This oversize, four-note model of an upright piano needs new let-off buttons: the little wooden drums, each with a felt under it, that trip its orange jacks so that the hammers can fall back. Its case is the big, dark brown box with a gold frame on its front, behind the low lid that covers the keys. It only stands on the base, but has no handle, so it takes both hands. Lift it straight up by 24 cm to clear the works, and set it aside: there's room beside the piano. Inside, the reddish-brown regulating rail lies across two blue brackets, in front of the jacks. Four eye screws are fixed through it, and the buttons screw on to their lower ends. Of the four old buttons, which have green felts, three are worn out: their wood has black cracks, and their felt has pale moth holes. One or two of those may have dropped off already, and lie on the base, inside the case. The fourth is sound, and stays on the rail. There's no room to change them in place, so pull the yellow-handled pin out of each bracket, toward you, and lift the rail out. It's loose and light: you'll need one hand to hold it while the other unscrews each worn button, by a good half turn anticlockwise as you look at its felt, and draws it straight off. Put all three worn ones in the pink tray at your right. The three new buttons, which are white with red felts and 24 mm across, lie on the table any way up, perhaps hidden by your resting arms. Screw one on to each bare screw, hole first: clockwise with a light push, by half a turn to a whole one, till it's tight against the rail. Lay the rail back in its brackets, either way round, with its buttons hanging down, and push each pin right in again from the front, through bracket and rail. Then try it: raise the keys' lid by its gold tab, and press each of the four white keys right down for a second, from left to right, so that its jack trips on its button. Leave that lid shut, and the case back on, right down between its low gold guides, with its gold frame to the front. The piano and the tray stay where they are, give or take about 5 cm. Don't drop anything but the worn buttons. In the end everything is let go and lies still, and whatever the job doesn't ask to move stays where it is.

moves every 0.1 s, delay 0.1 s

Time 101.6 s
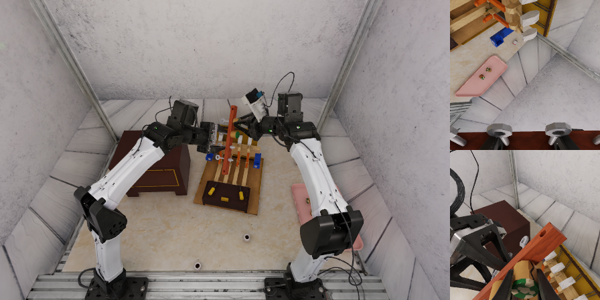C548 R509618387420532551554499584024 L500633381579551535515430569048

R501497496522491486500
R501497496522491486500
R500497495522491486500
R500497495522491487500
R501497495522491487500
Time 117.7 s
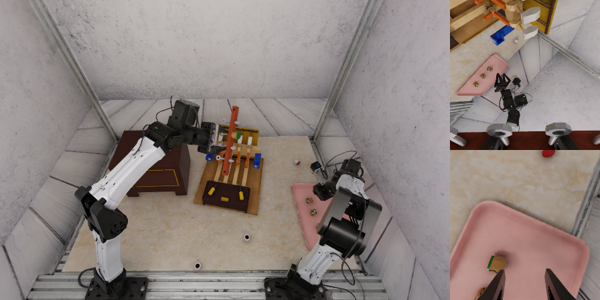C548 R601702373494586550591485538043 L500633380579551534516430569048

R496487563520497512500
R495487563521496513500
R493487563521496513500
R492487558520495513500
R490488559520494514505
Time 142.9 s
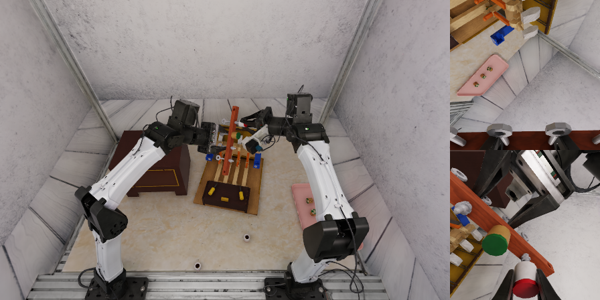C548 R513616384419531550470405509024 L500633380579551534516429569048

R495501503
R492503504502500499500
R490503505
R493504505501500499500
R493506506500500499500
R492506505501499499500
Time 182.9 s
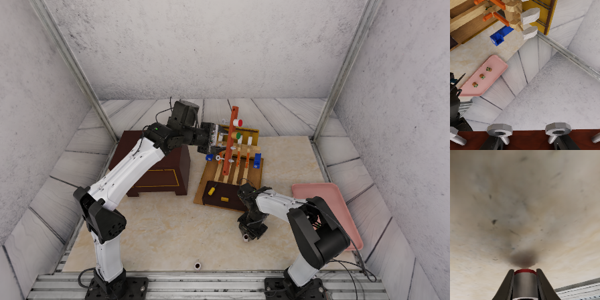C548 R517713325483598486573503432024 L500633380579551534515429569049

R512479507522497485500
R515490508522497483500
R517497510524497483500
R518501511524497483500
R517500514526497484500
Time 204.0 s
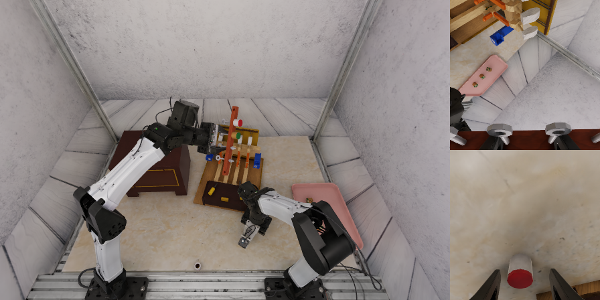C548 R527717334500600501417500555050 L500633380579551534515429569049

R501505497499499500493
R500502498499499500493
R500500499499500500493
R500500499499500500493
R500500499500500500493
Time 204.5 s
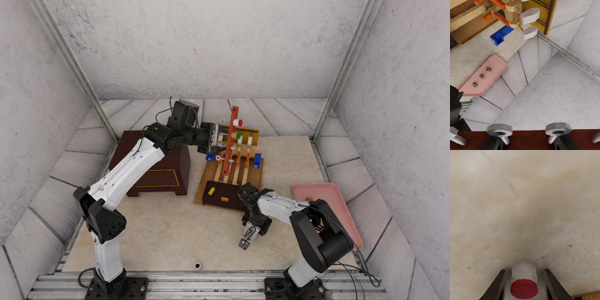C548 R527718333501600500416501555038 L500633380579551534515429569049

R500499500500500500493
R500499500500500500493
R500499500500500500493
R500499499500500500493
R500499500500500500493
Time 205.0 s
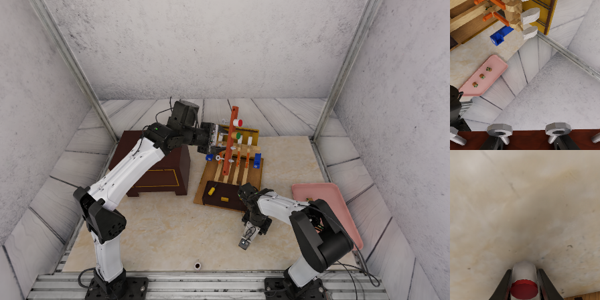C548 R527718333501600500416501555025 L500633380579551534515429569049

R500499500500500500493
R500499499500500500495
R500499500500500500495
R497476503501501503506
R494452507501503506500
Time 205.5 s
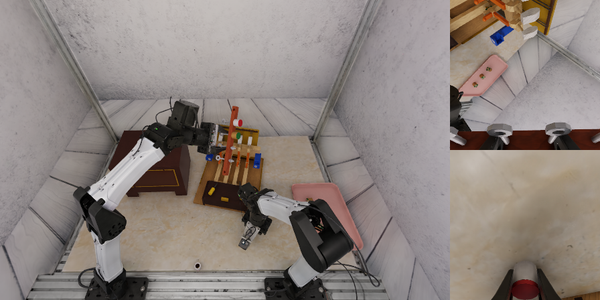C548 R528718333501600499416501555025 L500633380579551534515429569049

R486442517504505514500
R480445524506507521500
R480457522505507524500
R478463522505506525500
R476457527508504527500
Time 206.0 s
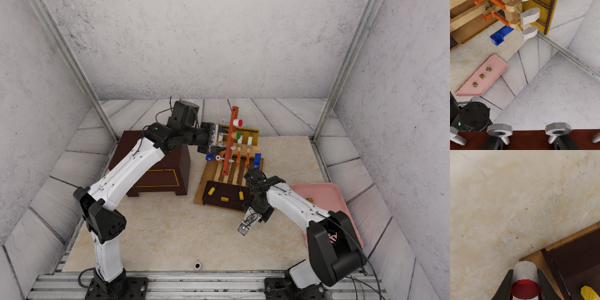C548 R524700341482598508424481562025 L500633380579551534515429569049

R474450532511504528500
R476443535514503529500
R477439535516502530500
R481435533517501530500
R483430532519500529500
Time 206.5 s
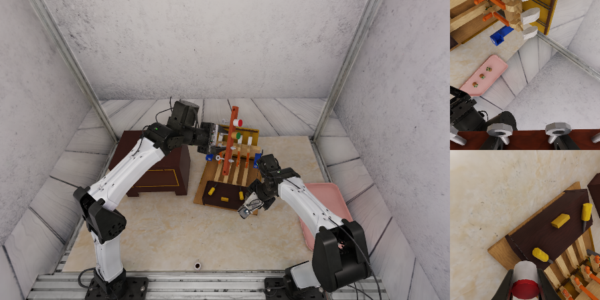C548 R520684351456587522439453563025 L500633380579551534515429569049

R486424530521499529500
R488420528522497528500
R492416523523496527500
R495413519525495526500
R497411511526493524500
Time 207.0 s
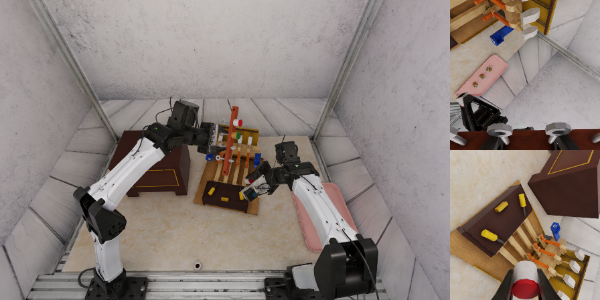C548 R520661361435564540457425551025 L500633380579551534515429569049

R499408506528492523500
R491415506529489518500
R483423506531488514500
R477446508526489509500
R476463508521491505500
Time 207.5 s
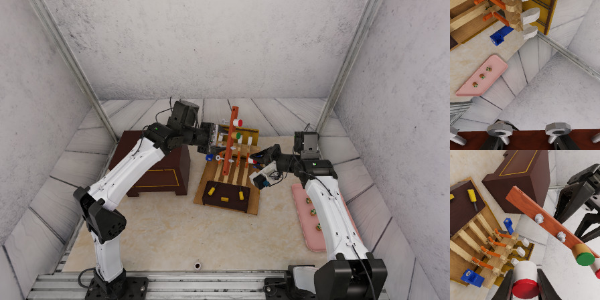C548 R520638364422539549469408525025 L500633380579551534515429569049

R478473507516494503500
R482480508513496503500
R485484509510497502500
R488488510509498501500
R489492511508499501500
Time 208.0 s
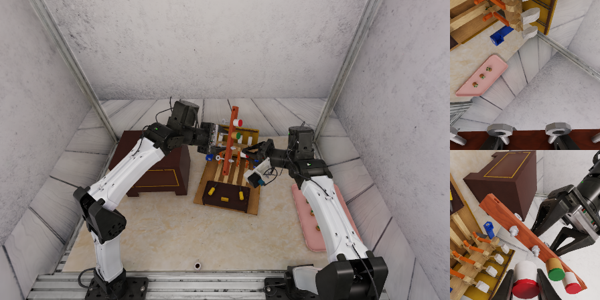C548 R513634366419533548469406512025 L500633380579551534515429569049

R489491511508500501500
R490490510508500501500
R493492508507500501500
R495493507505500501500
R497492506505501501500
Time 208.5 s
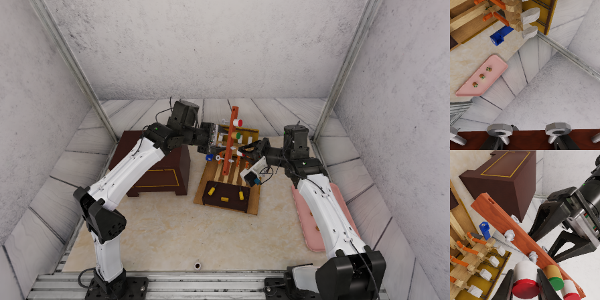C548 R511634367418532548468406509025 L500633380579551534515429569049

R497493506504501501500
R496492505505500501500
R496492505504500501500
R497493504504500502500
R498494503503500501500
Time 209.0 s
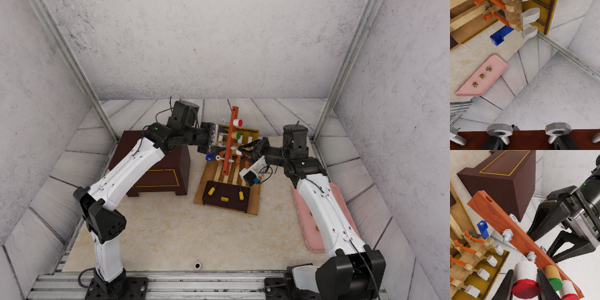C548 R511633368419531549468406507025 L500633380579551534515429569049

R499495502
hold
hold
hold
hold
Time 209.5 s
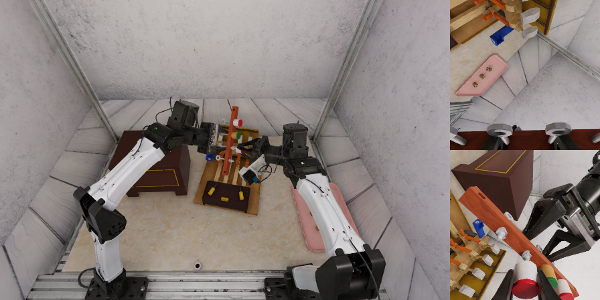C548 R510632369418530549468405505025 L500633380579551534515429569049

R497501501501499500500
R493502502502498499500
R490503504503498499500
R489504506503499499500
R493503506503500499500
R493503505503500499500
R492504505
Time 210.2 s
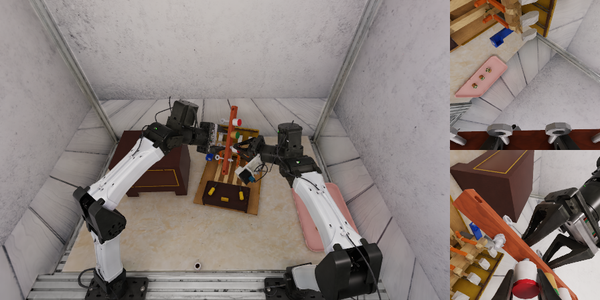C548 R507632370418529549467405501025 L499633381579551535515429569049

R491505504501499499500
R494506503 L502499499
R495505502 L503499498
R496504501 L504498497
R497504501 L504498497
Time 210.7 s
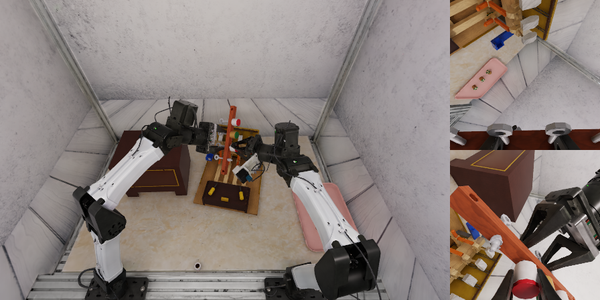C548 R505633372418529550467406500025 L499634382578552536515429569049

R497504501 L504498497
R497504501494501503500 L504498497
R497504500488503506500 L504498497
R497504500483505509500 L504498497
R497504500480506510500 L504498497
R497504499479506511500 L504498497
R497503498478506512500 L503499499
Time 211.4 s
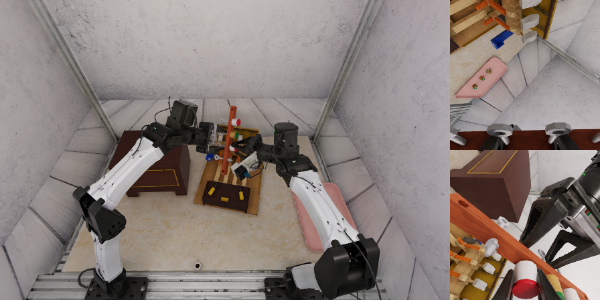C548 R505633372418529550476404517025 L499633381578551536515429569049

R497503498477506513500 L503499499
R497503498477506513500 L503499498
R497504498477506513500 L503499498
R497504498477506513500 L502499499
R497504498477506513500 L502499499
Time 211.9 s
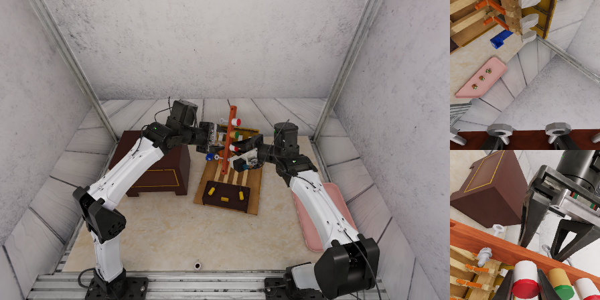C548 R505633372419529550494410542025 L499633381578551536515429569049

R497504498477506513500 L502499499
R497504498478506512500 L502499499
R497503498478505512500 L502499499
R497503498478505513500 L502500499
R497503498477506513500
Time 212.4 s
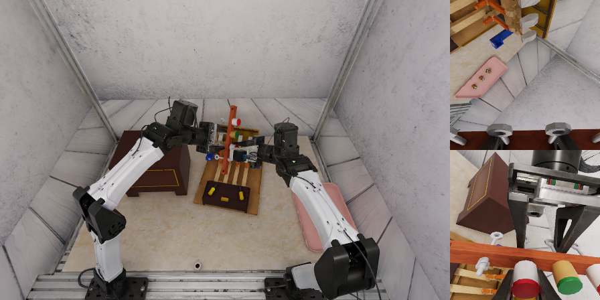C548 R505633372419529551512423563025 L499633381578551536515429569049

R497503497477506513500
R497503497477506513500
R497504498477506513500
R497504497477506513500
R497504497478506513500
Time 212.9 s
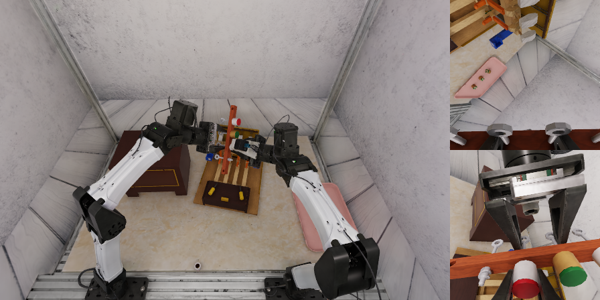C548 R505633373419529551529445578025 L499633381578551536514429569049

R497503497478506513500
R497503497478506512500
R497502497478506512500
R497502497478506512500
R497502497478506513500
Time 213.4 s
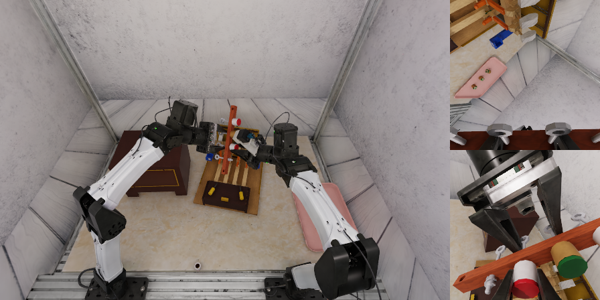C548 R505634372419529551543471586025 L499633382578551536515429569049

R497502497478506513500
R497502497478506513500
R497503497478506512500
R497502497478506512500
R497502497478506512500
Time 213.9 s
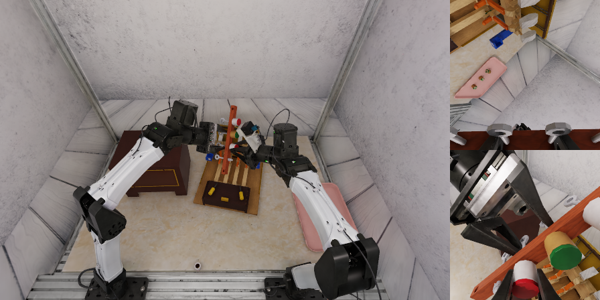C548 R505634372419529551553501585025 L499633382578551536515429569049

R497502498478506512500
R497502498478506513500
R497502498478506513500
R497502498478506512500
R497502498478506512500
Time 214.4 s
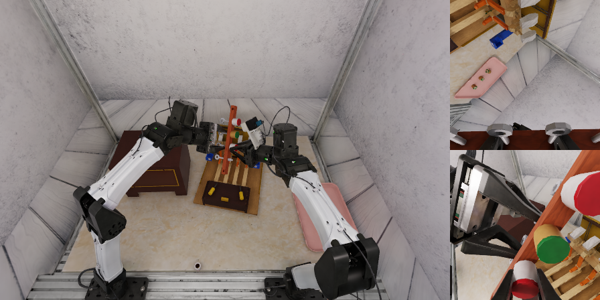C548 R505634372419529551558530576025 L499633382578551536515429569049

R497502497479506512500
R497502498478506512500
R497502498479506512500
R497502498479506512500
R497502498479506512500
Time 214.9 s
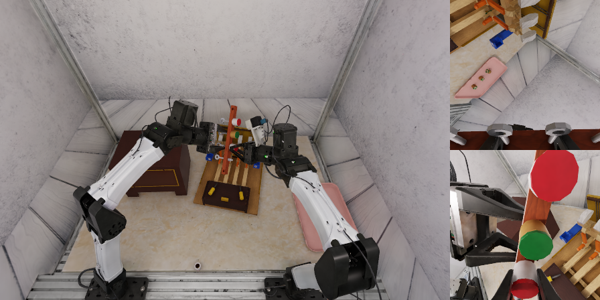C548 R505634372419529550557556560025 L499633382578551536515429569049

R497501498479506512500
R497501498479506512500
R498501498479506512500
R497501498479506512500
R497501498479506512500
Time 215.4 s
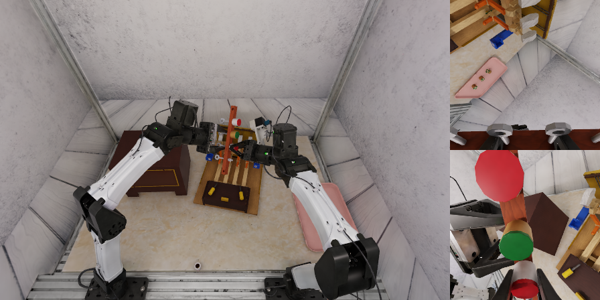C548 R505634372419529550551577537025 L499633381578551536515429569049

R497501498479507512500
R497501498479507512500
R498501499479507512500
R498501499479506512500
R498501499480506511500
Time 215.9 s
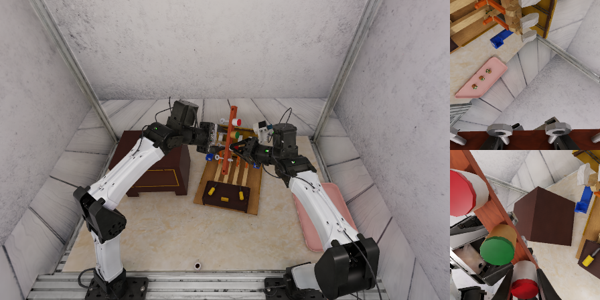C548 R505634372419530550540591511025 L499633381578551536515429569049

R498501499480506511500
R498501499479507511500
R497501499479507512500
R498501499485505508500
R498501499491503505500
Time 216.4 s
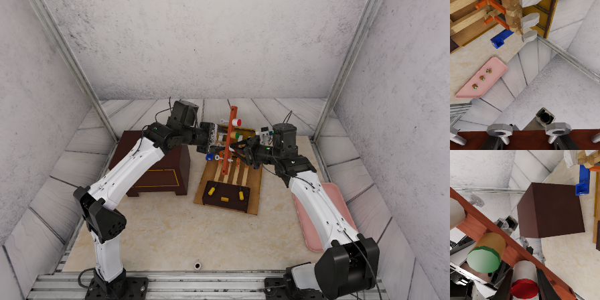C548 R505634372419530550526596485025 L499634381578551535515429569049

R498501499496501502500
R498501499
R498501499
R498501499
R498501499
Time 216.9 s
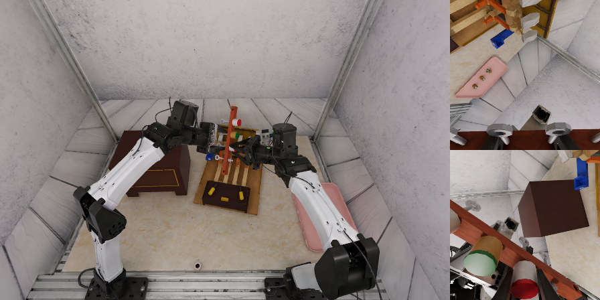C548 R504634372419530550523595481025 L499634381578551535515429569049

R498501499
R498501499
R498501499
R498501499
R498501499
R498501499
R498501499495501503500 L499498500506498497500
R498501499490503506500 L498496499512496493500
R498501499485504509500 L496495498517493490500
R498496500484504512500 L495489499520490489500
R499493502484505513500 L496486501522489488500
R500493503484506513500 L496485502522488487500
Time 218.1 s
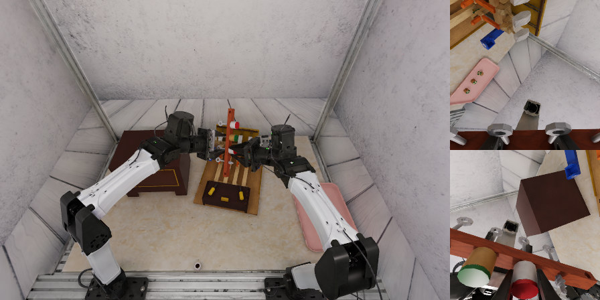C548 R504636371419532548513591462025 L499635380581536545505418558049

R501493504484506513500 L496485502522488487500
R501492504484506513500 L496485502522487487500
R500492504484506513500 L495485501522487486500
R500492503483506513500 L494485501522487486500
R499492503483506513500 L494485500523487485500
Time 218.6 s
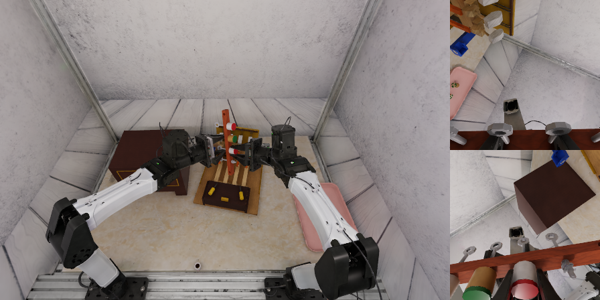C548 R504637371419532549496580440025 L498634379580512559487408537049

R499492503483505514500 L493485500523487485500
R498491502489503511500 L492484499524486485500
R498491502495501508500 L492484499524486486500
R499493502499499505500 L493486500518489489500
R499495501501499503500 L495488501512492492500
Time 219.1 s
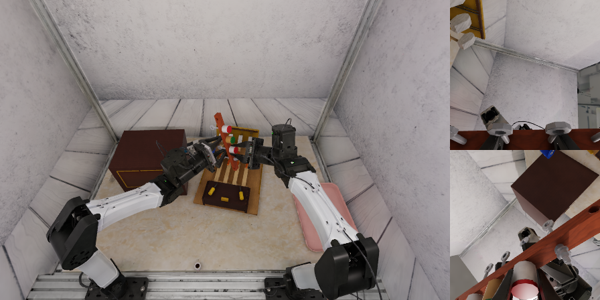C548 R505635372419531550484570430025 L497633378573485566470406513049

R498496500 L495490501507494495500
R498497500 L495492500505495496500
R498499499 L496494500503496496500
L496495500503496496500
L497496501502497497500
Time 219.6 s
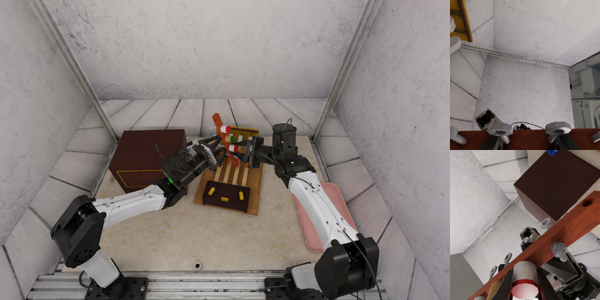C548 R504634372419529550483570431025 L497631378571480568468406507049

L497496501501497498500
L497496501501498498500
L497497501
L498497501
L498497501
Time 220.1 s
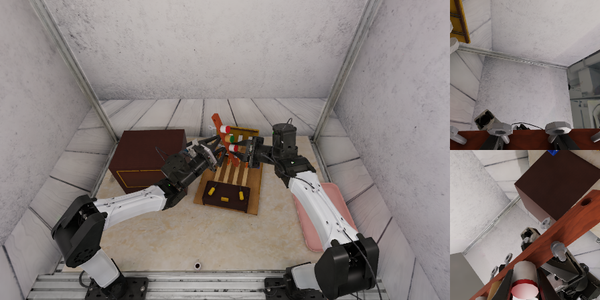C548 R504634372418529550483571431025 L497631378570479568467406505049

L498497501
R499502499 L498498501
R499502499 L498498501
R499502499 L498498500
R499502499 L498498501
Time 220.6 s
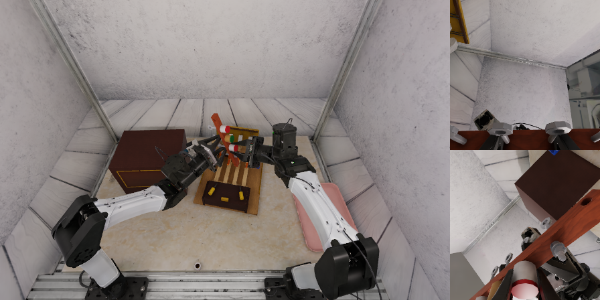C548 R504634372418528550483571432025 L497631378570478568466406505049

R499502499 L498498501
R500502499 L499499501
R500502499
R500503499
R500503499498499500526
R500503499498499500526
R500503499498499500516 L497501503
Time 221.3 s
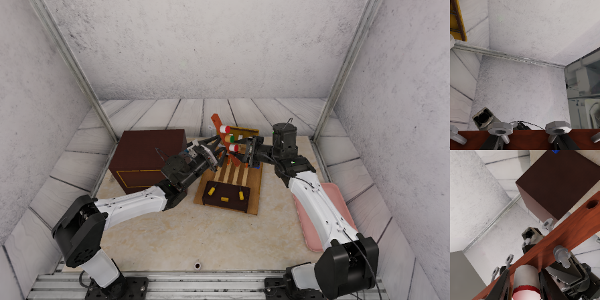C548 R504634372417528549483571431049 L498629376571476566463407505049

R501503499 L494504507499497502500
R506499502 L490509514497494504500
R506498503501503499500 L490509513497494504500
R505498502 L492509512497495504500
R504498502 L493509511497495504500
R504497501 L493507510498495504500
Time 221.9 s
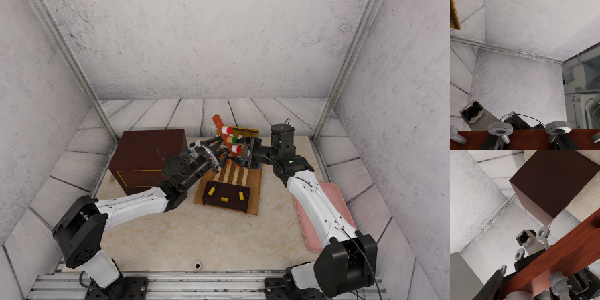C548 R503635372417529547484569429050 L499629376572475565463407506049

R503496500 L495505507499496503500
R502496500 L497501503
R501496499 L498499502
R500496499 L499498501
R500496499 L499497500
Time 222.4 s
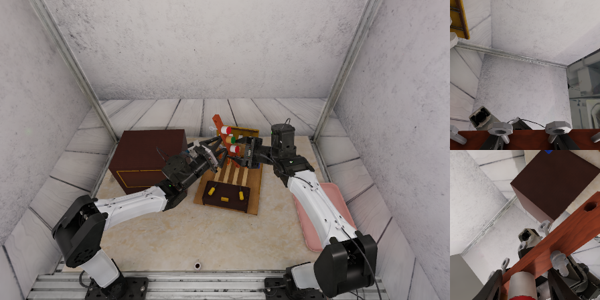C548 R503635372417530548484569429050 L498631377571479567466406506049

R500496499 L499497499
R500497499 L499498499
R500498499 L500498499
L500498499
L500498499
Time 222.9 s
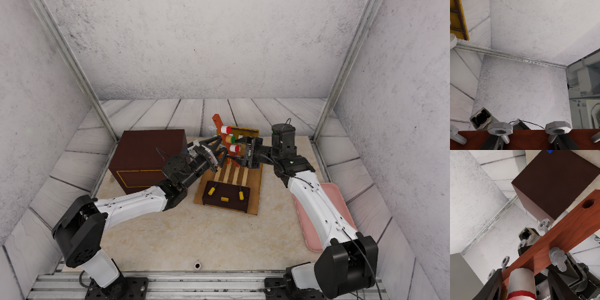C548 R504635372418529549484570430050 L498631377570479568466406506049

L500498499
L500498499
R500499502
R501499503 L500498499
R501499503
R500499503
R499499502
R499499502
R499499502
R499499502
R498499501
R498499501
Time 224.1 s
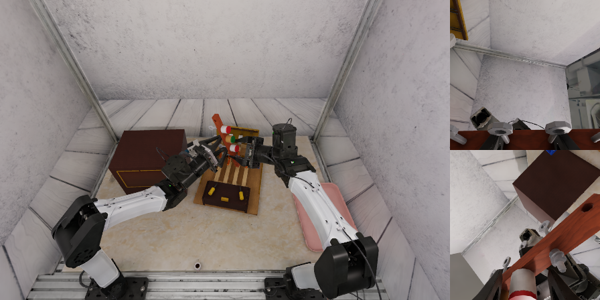C548 R504635372418529549483570430050 L498630377570478568466406505049

R498499501
R499499501
hold
hold
hold
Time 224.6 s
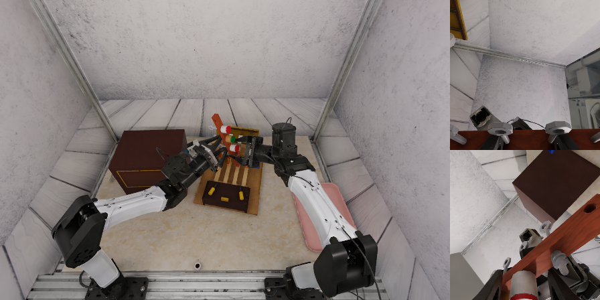C548 R504634372417529548484570430050 L498630377570478568466406505049

hold
hold
R500499500
R500498501
R500498501
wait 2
R500503499
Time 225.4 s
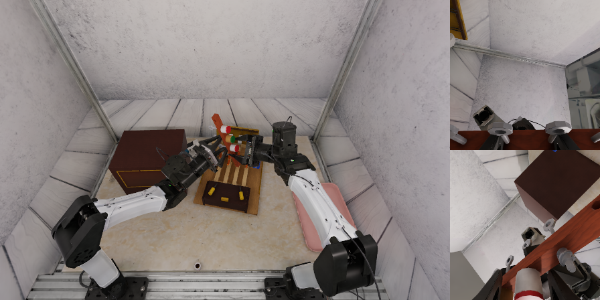C548 R504633373417528548484570431050 L498630377570478568466406505049

R500503499
R500502499
R500502500
R500502500
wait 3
R500501500500500500495
R500501500500500500495
R500501500500500500494
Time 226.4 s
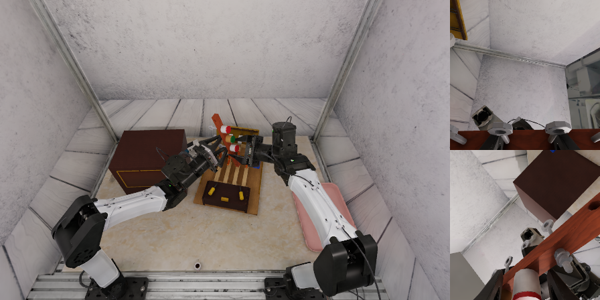C548 R504634373417529548484570430045 L498630377570478568466406505049

hold
hold
hold
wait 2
R500500500520494489500
R500500500539487479500
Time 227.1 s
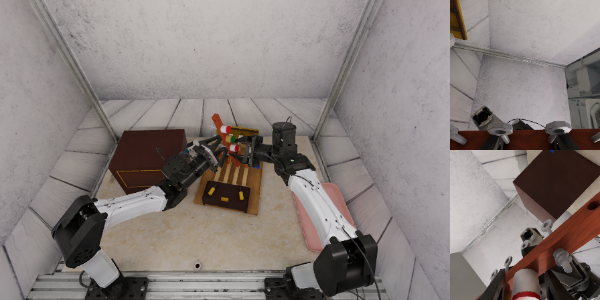C548 R504634372417529548486572432043 L498630377570478568465406505049

R500501501555483470500
R500501501568479463500
R499501499574476460500
R498502498574475459500
R498502499573476460500 L501501499
